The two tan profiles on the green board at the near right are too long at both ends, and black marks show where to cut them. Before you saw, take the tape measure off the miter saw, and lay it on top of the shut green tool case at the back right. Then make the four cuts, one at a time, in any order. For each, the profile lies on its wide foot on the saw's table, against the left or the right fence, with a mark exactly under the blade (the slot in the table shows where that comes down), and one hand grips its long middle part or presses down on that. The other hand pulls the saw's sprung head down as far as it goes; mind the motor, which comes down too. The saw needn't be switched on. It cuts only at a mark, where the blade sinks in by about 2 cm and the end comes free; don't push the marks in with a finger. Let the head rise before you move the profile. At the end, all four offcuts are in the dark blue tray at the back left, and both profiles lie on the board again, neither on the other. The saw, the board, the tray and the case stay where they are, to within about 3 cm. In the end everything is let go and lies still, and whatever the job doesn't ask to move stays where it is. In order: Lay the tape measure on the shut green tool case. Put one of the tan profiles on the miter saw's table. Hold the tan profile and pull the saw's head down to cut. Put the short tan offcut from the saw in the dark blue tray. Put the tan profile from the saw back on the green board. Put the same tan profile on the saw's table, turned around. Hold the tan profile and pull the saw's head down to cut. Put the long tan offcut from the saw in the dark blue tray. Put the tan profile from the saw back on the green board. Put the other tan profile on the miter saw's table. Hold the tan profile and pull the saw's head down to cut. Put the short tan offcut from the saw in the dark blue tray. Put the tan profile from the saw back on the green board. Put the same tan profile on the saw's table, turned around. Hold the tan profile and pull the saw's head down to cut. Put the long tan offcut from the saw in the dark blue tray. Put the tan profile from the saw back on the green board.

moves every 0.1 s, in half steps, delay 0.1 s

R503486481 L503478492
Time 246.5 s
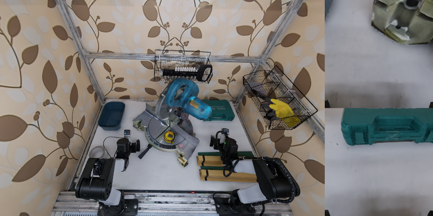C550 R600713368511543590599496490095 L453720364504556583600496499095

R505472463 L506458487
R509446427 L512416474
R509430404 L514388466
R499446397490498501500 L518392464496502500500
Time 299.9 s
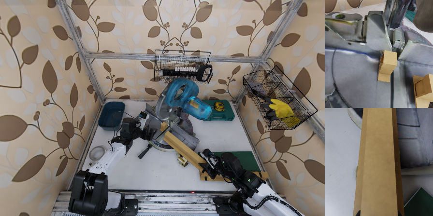C550 R557700322444563554568499573030 L486685368559547565579481442094

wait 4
R501506498
R501510498
R500520500
R500522500498500499490
R499514502500500500535
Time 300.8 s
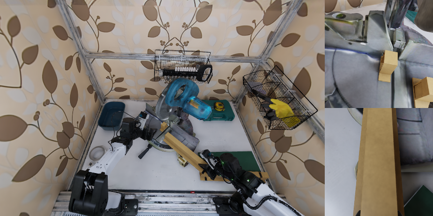C550 R557702321444564553568499573030 L486685368559547565579481442094

R499504502500500500535
R502508497498500499526
R509524487490500494500
R512532484487500491500
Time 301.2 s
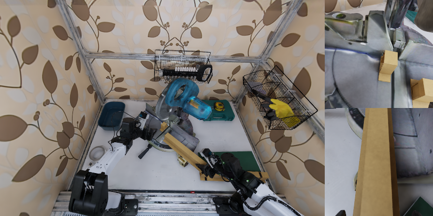C550 R555698324441556557568497573064 L486685368559547565579481442094

R515538481483500489500
R515538481484502488500
R514536483486502489500 L512518510
R514532485488502490500 L525534523
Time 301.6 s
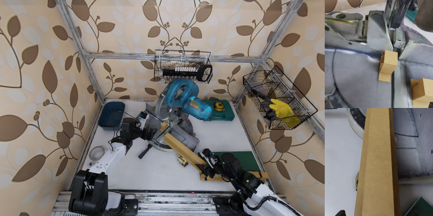C550 R555699323441558556568498574064 L487685368559547565579481442094

R513526491491502492500 L539552535
R510518495494504494500 L550554541
R506508499 L554548546
L536522537507498500500
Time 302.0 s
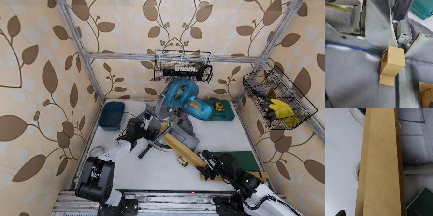C550 R557703321444563553568499573064 L493697373559551563579480442094

R497496505496502495500 L537512545508496498500
R493496507491500492500 L544504557511496498500
R490492508491500492500 L546504558511498498500
R482480517485500486500 L545506555509498497500
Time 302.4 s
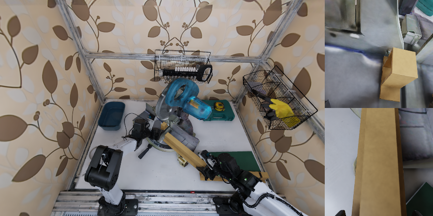C550 R557705322447569550568499573064 L498705379558552563579480443094

R476476523481500478500 L540500552509498497500
R470476528473500471500 L536490547511498498500
R474482526471502467500 L529494536508498498500
R479488522469502466500 L519494519506500499460
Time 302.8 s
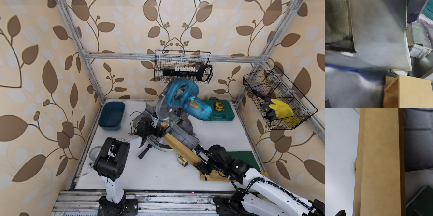C550 R552704326458582539567499574064 L503706385558549565580481442094

R480486520471502464500 L511494512503500499460
R479492522467502462500 L511490509501500498460
R476496523465502461500 L511486509503500499460
R471502527464502460500 L511486509503500499461
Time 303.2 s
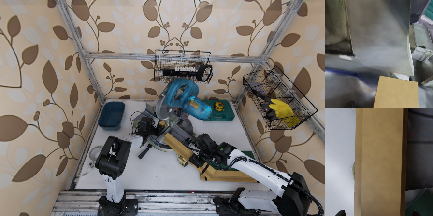C550 R546702331474593525567499574064 L503707386558549565580481443027

R467506529464502460500 L509488508503500499480
R461512532464500460500 L508492505501500498482
R460514533462500459500 L507492504501500498482
R479510515470500469500 L507492504503500499482
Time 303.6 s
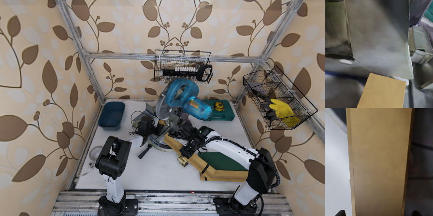C550 R538704339489599511567499574064 L504707386558549565580481443026

R502502494481502478500 L489480502
R522494474488502485500 L471466498
R516488479494500491500 L446450496
R508488488 L427434491
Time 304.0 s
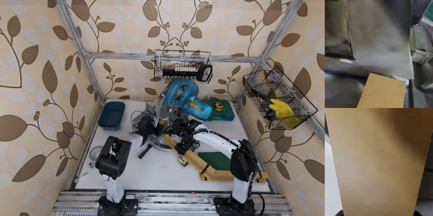C550 R536706341500600501568499574064 L502706386558550564580480443026

R504488493 L414424490506502499490
R500488496 L414434493506506499490
R499490497 L419448496503508499490
R498494499 L420458499500510500490
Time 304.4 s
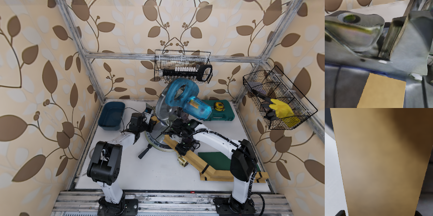C550 R537705340501600500567499574064 L488697388556548567582481445026

L420464503500510500490
R499496502 L420464506500510500490
R499496502 L423468510503510499490
L423478512500508500490
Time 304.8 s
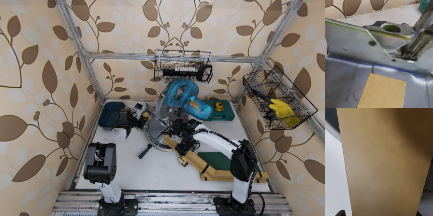C550 R537705340501600500567499574064 L474691393556547568582482446026

L424494515494506501490
L424504515492504502490
L421508516492500502490
L421510516491498503490
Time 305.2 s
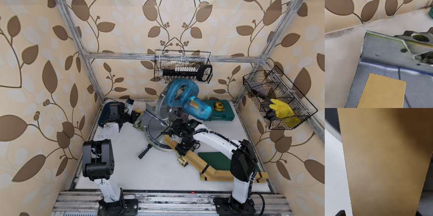C550 R537705340501600500567499574064 L461688399554548569583483448026

L422510519491494503490
L421512523490490505490
L421516523487484506490
L419518526486480507490
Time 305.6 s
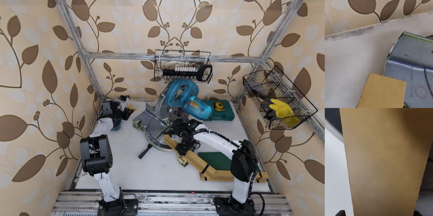C550 R537705340501600501567499574064 L449688405548551571587484453026

L413524528485474509490
L410528530484470511490
L413530528484470511490
L412530529482468510490
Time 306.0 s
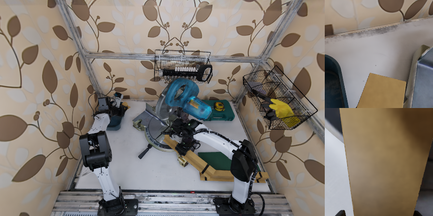C550 R537705340501600501567499574064 L439690411537556574592487464026

L410530530482466510490
L414530526482466510490
L411532524482464510490
L410532521482464510490
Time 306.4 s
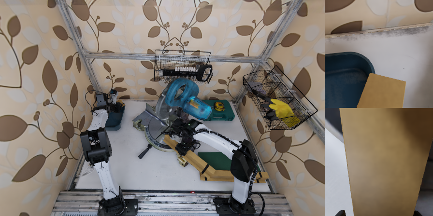C550 R537705340501600501567499574064 L427692420520562576598492480026

L413530520483466508490
L432526506485474505490
L440526502485478505490
L448524500486480503490
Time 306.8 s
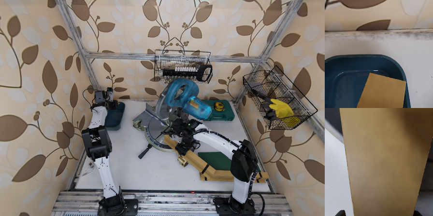C550 R537705340501600501567499574064 L418695425508566575600496493026

L448520503488482504490
L453522499487482501490
L457524494487484501490
L459522493490486501490
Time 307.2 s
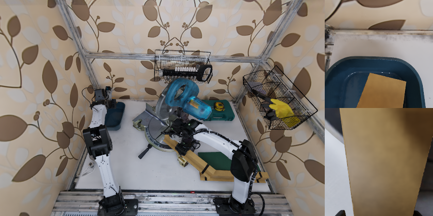C550 R537705340501600501567499574064 L413695428501568573600499500026

L462520492490488501490
L464518493490488501490
L463518495491488499490
L468518491491490499490
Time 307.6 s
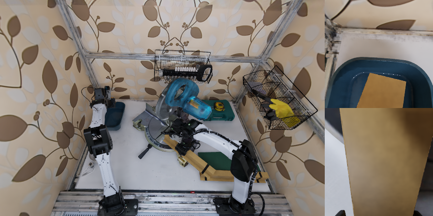C550 R537705340501600501567499574064 L411696430497569572600500504026

L473518487491492499490
L476518485492494497490
L478516486494494498490
L480514487494496498490
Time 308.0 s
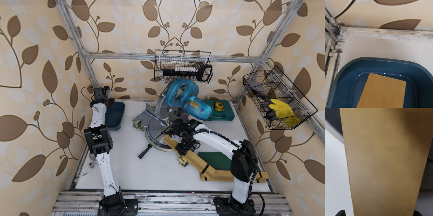C550 R537705340501600501567499574064 L410697430496570571600501506026

L480514487496496500490
L483512489
L489510491
L499510494
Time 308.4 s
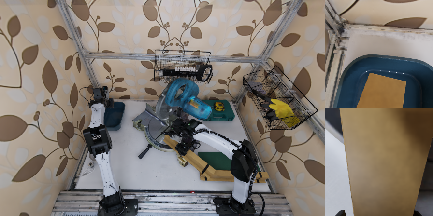C550 R537705340501600501567499574064 L407697429494571570600501508026

L505510496
L504506498
hold
L504496500
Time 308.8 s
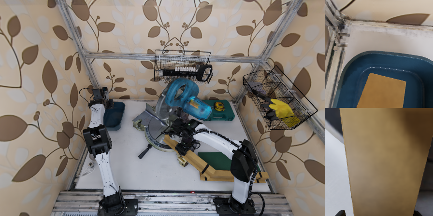C550 R537705340501600501567499574064 L407699428494572569600500508026

L503494502
L502494501
L502494501
L502494501
L503492502
L501492503
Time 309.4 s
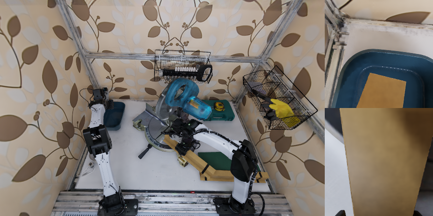C550 R537705340501600501567499574064 L407700428494572569600500508026

L499492502
R500500500498500499460 L499492502
R500500500500500500460 L501492503
R500500500500500500465 L501492503
R500500500500500500481 L499492502
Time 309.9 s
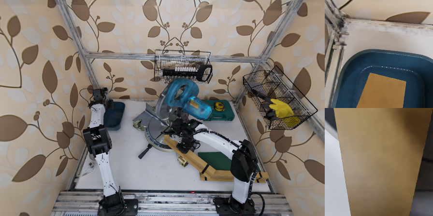C550 R537705340501600501567499574030 L407699428494572569600500508026

R500502500497500501481 L499492502
R500502500497500501481 L502494501
R504486498 L501508503
R505472496 L501524506
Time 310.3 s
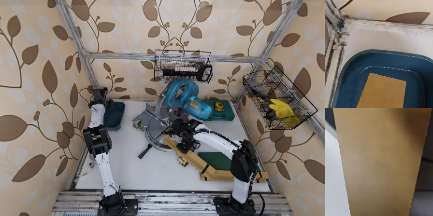C550 R537705340501600501567499574030 L407699428494572569600500508026

R527466477500490500490 L500546507
R549466458500480500490 L500562507
R568468442498472499490 L498568511
R574470436500466500490 L497572512
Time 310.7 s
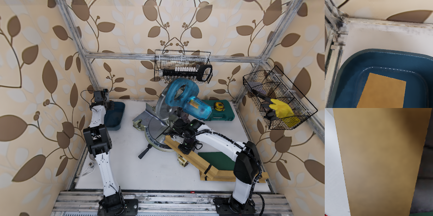C550 R542701335501600501563499578030 L406704429494571570600501508026

R576478442500464500490 L499578513
R578490441498462499490 L499586509
R560494455498470499490 L501578506493500496490
R562496459500468500490 L502570504495500497490
